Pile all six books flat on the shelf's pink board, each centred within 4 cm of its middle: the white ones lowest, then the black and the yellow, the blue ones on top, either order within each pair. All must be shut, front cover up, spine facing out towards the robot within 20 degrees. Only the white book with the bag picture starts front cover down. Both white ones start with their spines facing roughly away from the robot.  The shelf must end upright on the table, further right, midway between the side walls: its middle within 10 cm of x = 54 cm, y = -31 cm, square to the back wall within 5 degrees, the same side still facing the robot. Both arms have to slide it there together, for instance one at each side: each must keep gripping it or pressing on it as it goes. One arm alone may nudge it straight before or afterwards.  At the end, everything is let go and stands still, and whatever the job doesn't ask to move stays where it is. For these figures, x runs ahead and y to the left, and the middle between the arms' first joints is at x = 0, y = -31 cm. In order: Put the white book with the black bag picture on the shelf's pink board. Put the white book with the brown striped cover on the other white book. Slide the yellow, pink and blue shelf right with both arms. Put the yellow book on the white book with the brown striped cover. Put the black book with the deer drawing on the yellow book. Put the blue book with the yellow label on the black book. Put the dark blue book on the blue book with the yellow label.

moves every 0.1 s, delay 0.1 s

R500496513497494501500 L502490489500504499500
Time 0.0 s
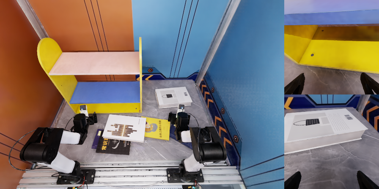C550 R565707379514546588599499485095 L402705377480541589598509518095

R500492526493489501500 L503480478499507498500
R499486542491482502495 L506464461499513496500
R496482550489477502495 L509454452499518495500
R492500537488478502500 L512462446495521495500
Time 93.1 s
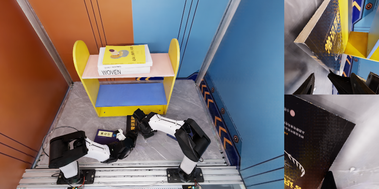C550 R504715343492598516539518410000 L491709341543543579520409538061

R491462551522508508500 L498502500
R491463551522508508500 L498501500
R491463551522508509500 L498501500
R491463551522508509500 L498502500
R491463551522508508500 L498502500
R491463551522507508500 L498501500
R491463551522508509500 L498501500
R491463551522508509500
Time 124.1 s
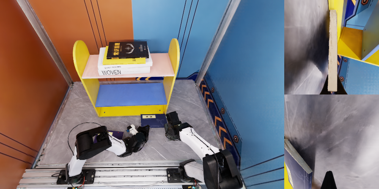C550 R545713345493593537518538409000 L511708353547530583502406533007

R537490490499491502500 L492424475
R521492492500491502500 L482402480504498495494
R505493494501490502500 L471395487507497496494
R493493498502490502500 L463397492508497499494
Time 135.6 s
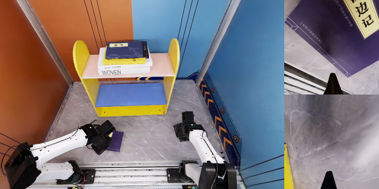C550 R556710342489593536525538411000 L445709317507600506570491570000

L480511481491502511500
L482507483492501509500
L487503488495501506500
L491501492497501504500
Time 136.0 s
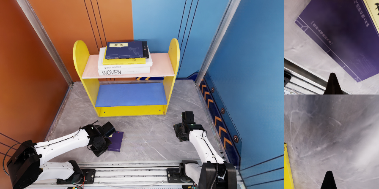C550 R556710342489593536525538411000 L442712314500600500572500570000

L494500495498500503500
L497500498
hold
hold
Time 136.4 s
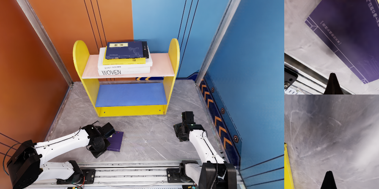C550 R556710342489593536525538411000 L440712312497600497572504569000

L501499502
L501499502
L501499502
L501499502
L501499502
L501499501
L502499501
L501499501
L501499501
L501499501
L501499501
L501509501
L501519501
L501522501
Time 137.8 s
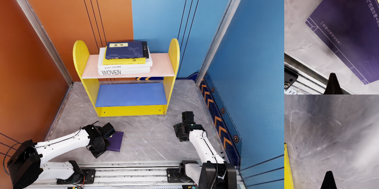C550 R556710342489593536525538411000 L440712312497600497572504569000

L500520500
L501513501
L501510501
L499511500
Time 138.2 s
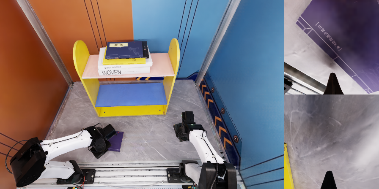C550 R556710342489593536525538411000 L441717312497600498572504569000

L499511499
L498509498
L498507498
L498506498
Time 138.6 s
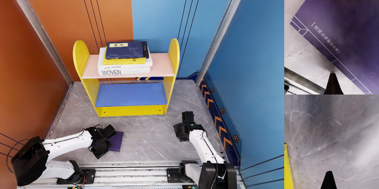C550 R556710342489593536525538411000 L441718312497600498572503569000

L498505498
L497505497
L497504498
L498503499
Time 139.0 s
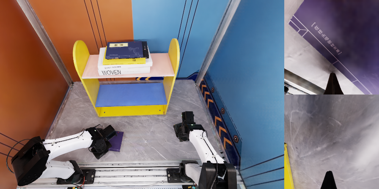C550 R556710342489593536525538411000 L441719312497600498572504570000

hold
hold
hold
R490498511504498498514 L500499500
R481495521507496496508 L500497500
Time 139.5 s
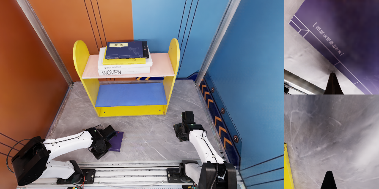C550 R556710342489593536525538411002 L440720312497600498572504569000

R463491533513492494513 L502497507500498500500
R451488541517492494505 L504497513500496500500
R440483544523493497515 L507497522500494500500
R433478545527495500510 L510497531501492499500
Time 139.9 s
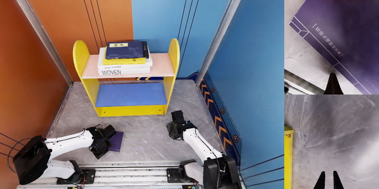C550 R543710348488590543538544418018 L441720313496600496571506571000

R428476538528496504515 L513497537502492499500
R424476530528497507509 L517496541503492498500
R422477519527497512514 L518496544504493498500
R421478510525498515509 L519496546505493497500
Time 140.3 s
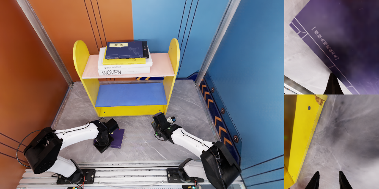C550 R519707355480578559546561435036 L443720321495600493564509576000

R423481497523498518513 L516496547505493497500
R426485486520498520509 L513496546504493498500
R436488480517499521511 L510496544503493498500
R444487479515500522506 L508496541503493498500
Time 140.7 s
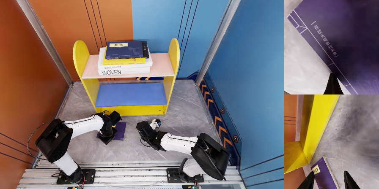C550 R493704350463562569541578452052 L447720334496600494558507581000

R458486483512501520506 L505496529503495499500
R468486486509502517500 L503496517502498499500
R476487494507503512500 L499494506509493496500
R479491499505503508500 L496492502516487493500
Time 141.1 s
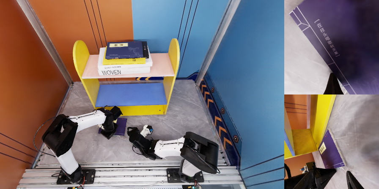C550 R479703342451549572529587460059 L448720340497600495554505584000

R480494503504503505500 L493491499522481490500
R477491504503503504500 L492489499524478489500
R474488504503502504500 L496487503526477488500
R474489503503502504500 L500485507528477487500
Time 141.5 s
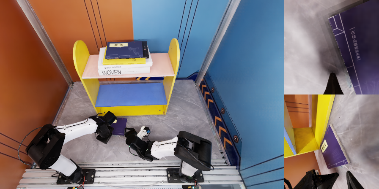C550 R475703342451547573526588461059 L443719336503599512540488591000

R476494502503502502500 L503488511522483490500
R478497501 L505493514515489492500
R478497501 L507497516509493495500
R478496501 L506501512506496496500
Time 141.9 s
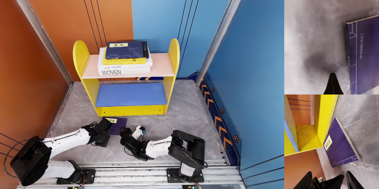C550 R468702342450545574524589462059 L442719335506595529525470592000

R484497500 L505500509505498497500
R491499500 L504499507504499498500
R496500500 L504497507503500498500
R497500500 L503497506
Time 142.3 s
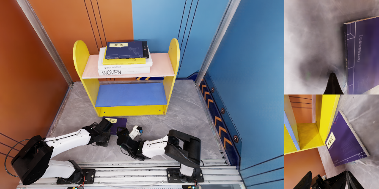C550 R464701342450544575523590462059 L443719337507595532522467592000

R496500500 L503497505
R496500500 L503497504
R496500500 L503497504
R498499500 L502497503
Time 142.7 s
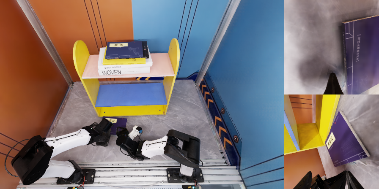C550 R463701342451544575523590463059 L443719337507594533522467592000

L502498502
L502498502
L501498501
L501498501
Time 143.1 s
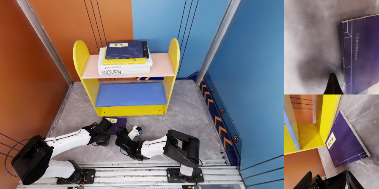C550 R463701342451543576523590463059 L443719338508594533522466591000

L501498501
L501498501
L501498501
L501498501
L501499501
L501498501
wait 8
L497500504
L494500508501500500500
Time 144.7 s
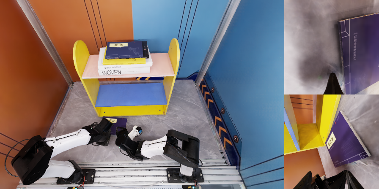C550 R463701342451543576523590463059 L443719338508594534522465591000

L491500512
L491501514502500499500
L498501514
L505501513
